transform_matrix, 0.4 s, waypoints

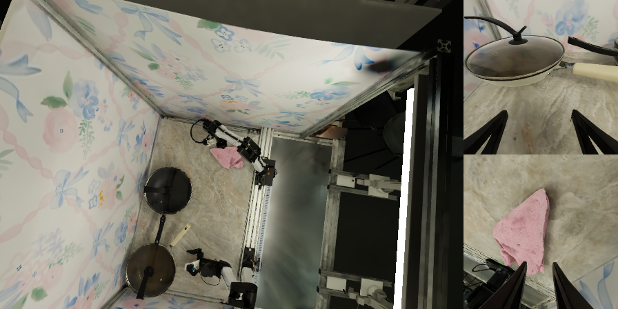R 289 -434 77, -17 24 -96, 28 -92 -28, 40. L 380 318 80, 93 10 -35, 9 -100 -3, 93. Camera 194 -215 1394, 2 -12 -99, -99 -16 0
right matrix: 0.945 0.278 -0.172 0.289 0.313 -0.920 0.235 -0.434 -0.093 -0.276 -0.957 0.077; gripper: 0.040
left matrix: 0.351 0.094 0.932 0.380 0.007 -0.995 0.098 0.318 0.937 -0.028 -0.350 0.080; gripper: 0.093

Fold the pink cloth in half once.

right matrix: 0.960 0.233 -0.158 0.284 0.281 -0.805 0.522 -0.426 -0.006 -0.546 -0.838 0.024
